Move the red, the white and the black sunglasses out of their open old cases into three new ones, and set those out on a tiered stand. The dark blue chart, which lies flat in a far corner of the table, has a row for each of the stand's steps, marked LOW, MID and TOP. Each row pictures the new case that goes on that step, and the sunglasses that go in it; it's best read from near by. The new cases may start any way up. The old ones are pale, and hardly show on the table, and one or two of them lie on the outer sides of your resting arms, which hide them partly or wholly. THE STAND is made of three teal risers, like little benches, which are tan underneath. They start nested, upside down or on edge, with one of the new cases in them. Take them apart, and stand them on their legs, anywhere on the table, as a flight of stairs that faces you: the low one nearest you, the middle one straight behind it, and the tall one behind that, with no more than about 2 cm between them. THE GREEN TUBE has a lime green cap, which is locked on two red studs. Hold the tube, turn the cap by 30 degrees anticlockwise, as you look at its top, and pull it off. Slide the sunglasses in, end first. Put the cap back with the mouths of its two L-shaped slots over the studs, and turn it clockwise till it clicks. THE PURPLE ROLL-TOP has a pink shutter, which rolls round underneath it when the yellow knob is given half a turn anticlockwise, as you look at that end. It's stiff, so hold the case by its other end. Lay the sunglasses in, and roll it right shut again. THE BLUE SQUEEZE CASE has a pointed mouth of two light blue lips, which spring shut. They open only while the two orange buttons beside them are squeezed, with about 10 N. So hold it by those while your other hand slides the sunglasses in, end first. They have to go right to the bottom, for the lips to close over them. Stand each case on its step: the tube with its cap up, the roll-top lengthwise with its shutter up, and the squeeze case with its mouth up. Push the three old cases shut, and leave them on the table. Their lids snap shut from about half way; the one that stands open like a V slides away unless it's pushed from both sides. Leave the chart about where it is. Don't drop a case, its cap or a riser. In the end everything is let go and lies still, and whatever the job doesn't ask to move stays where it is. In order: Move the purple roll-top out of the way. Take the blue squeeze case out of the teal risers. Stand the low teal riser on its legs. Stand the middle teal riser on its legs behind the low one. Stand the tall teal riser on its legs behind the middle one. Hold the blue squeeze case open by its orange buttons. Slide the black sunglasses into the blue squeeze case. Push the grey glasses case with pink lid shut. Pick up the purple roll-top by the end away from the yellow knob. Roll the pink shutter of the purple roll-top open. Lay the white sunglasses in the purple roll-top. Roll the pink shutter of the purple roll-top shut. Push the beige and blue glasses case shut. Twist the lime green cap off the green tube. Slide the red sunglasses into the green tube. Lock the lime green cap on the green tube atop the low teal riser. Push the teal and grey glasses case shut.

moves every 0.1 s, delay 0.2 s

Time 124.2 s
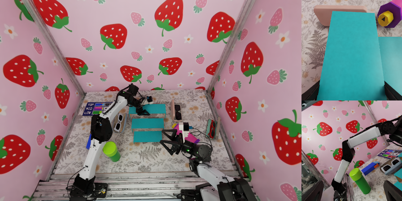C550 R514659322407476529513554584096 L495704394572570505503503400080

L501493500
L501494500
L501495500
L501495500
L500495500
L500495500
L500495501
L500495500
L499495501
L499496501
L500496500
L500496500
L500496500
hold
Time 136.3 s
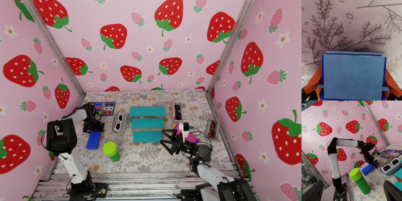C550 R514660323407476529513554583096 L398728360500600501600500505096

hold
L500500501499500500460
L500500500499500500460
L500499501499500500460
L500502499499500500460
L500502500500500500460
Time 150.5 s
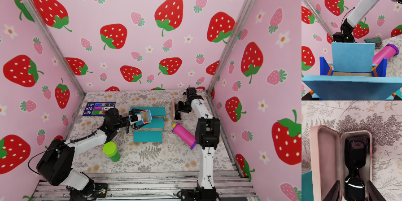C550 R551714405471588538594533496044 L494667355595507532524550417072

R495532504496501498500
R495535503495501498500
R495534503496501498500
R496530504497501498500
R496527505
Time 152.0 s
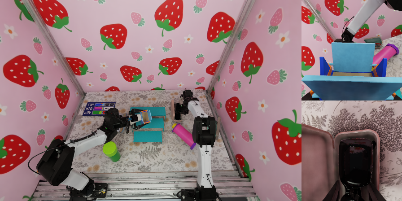C550 R550725407473590535595530495044 L494667355595507532524550417072

R499498501
R499499500
R498499500
R498499500
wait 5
R499499500501500501469
R500499500501500501469
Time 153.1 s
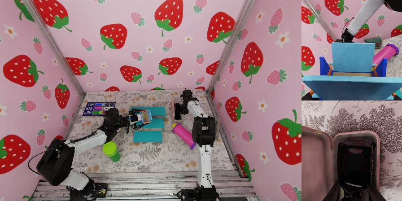C550 R549725407474590535595530495044 L494667355595507532524550417072

R501500499500501500481
R503500498500501500481
R503500498500501500481
R503501498
R503500498
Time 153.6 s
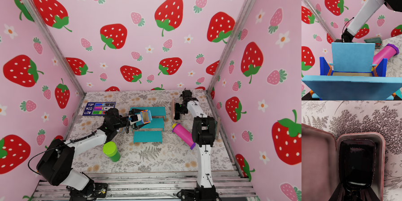C550 R548725408473589536595531495032 L494667355595507532524550417072

R503499498
R503499498
R502500498
R501500498
R500500498
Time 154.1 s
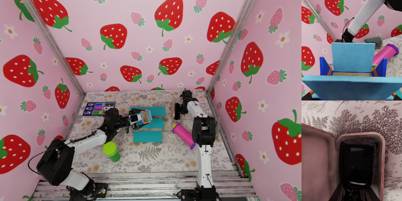C550 R549725408473589537595531495032 L494667355595507532524550417072

hold
hold
R501500498
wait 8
R501496497498499500490
R502493495
R502488496
R503484497
R505474497500500500490
R507464496500499500490
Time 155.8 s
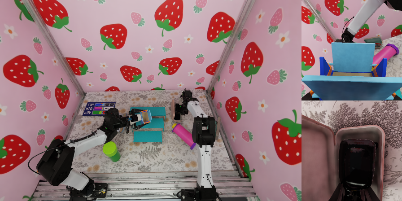C550 R549725405473591533595531494032 L494666355595507532524550417072

R509448497
R510436498503499500490
R509430504507500501490
R507430508510500502490
R498438498507504508490
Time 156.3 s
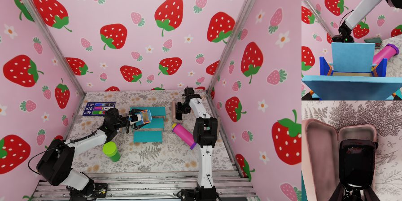C550 R552710402474592530595530491032 L494666355595507532524550417072

R489444488504507514490
R479440473500513523490
R473435462498516529490
R469429455495519533490
R468426453494519535490
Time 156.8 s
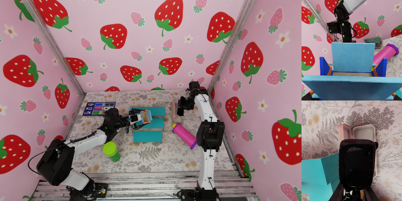C550 R549693393464588531588543480032 L494666355595507532524550417072

R467427451491519536490 L511503503500500498490
R467432448488517537490 L523506505500499497490
R466434447484516537490 L534506510498501496490
R466435446482514537490 L536503515497501495490
R466435445479513536490 L534489521496501492490
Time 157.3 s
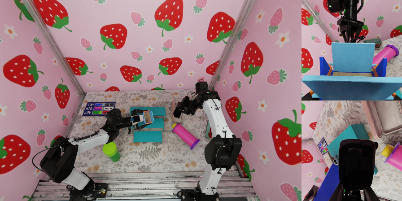C550 R539667370440574531558567453032 L501670355596507528522549416072

R466435443477511536490 L531478523496501489490
R465435442475509536490 L527472516496502488490
R465435442474507535490 L523471508497503488490
R465438443474504533490 L519477495497502490490
R465440445474501531490 L517482487497501491490
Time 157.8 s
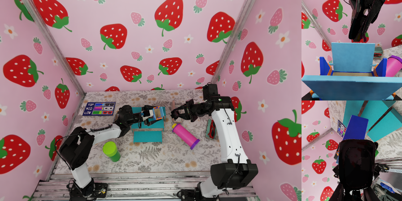C550 R529642345418552525517564425032 L515663361597496523522544413072

R470451455478499526490 L515490479497500494490
R475460464483497522490 L513496476497499495490
R482475479489497516490 L508503475496497497490
R486485490495497512490 L504507474496496498490
R490498502499497508490 L502504474497496498490
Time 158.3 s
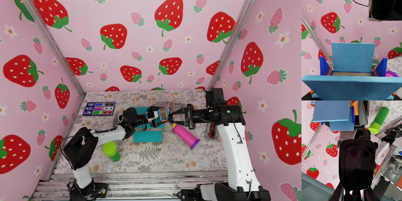C550 R521629328408536516502544410032 L523663351598491518520541411072

R493506508501497506490 L501498473499497498490
R494502509503497505490 L497490483500497497490
R495495507505497504490 L494486493501496496490
R495489505507497504490 L491486501501495496490
R495488504507497504490 L491489503500495497490
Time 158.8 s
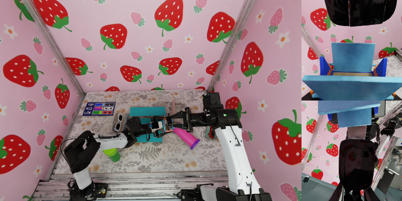C550 R520633328407535514501538408032 L527666341598492516518540410072

R495488504507497504490 L491490503500496498490
R495489504507497504490 L491491502500496498490
R496490503506497504490 L493491502500497498490
R497493503504498503490 L495494502
R498495502503499501490 L498499503
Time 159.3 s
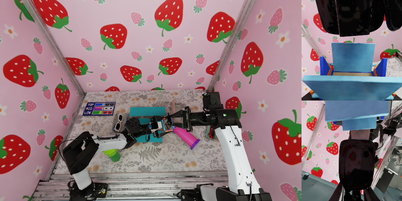C550 R519631328406532513501542409032 L525664341598490518521540411072

R499498502 L499503502
L499503501
L500503500
hold
hold
